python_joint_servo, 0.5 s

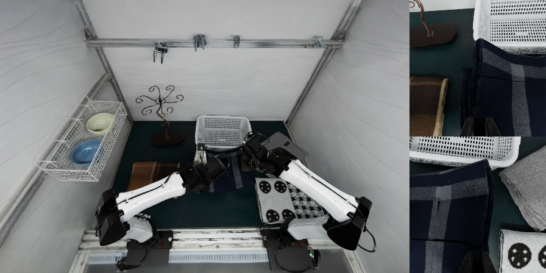R joints 42 77 77 -63 23 33, 272 -144 236, 57 -1 -82, 5 -100 4, 9. L joints -60 81 70 -50 -45 -46, 264 84 229, 79 6 -62, 1 -100 -8, 9. Camera -128 68 893, 64 -1 -77, -1 -100 1
right.servo_j([0.738, 1.342, 1.342, -1.097, 0.402, 0.581])
right.gripper.move(0.009)
left.servo_j([-1.056, 1.405, 1.222, -0.872, -0.794, -0.802])
left.gripper.move(0.009)

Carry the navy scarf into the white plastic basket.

right.servo_j([0.739, 1.349, 1.355, -1.113, 0.429, 0.579])
right.gripper.move(0.000)
left.servo_j([-1.049, 1.396, 1.230, -0.857, -0.806, -0.795])
left.gripper.move(0.000)
